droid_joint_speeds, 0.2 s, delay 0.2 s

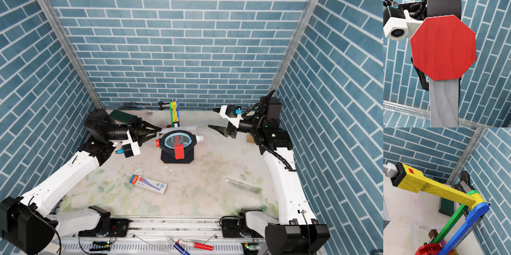R joints 1 66 76 -31 -65 -47, 278 -148 413, 38 91 -15, 85 -28 45, 59. L joints -21 68 56 20 70 67, 227 48 398, -1 -100 5, -26 -5 -96, 12. Camera -151 -63 861, 65 -1 -76, 0 -100 1

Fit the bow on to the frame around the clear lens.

[0.00, 0.00, 0.00, 0.00, 0.00, 0.00, 0.35, 0.02, 0.06, 0.02, 0.06, 0.03, -0.01, 1.00]
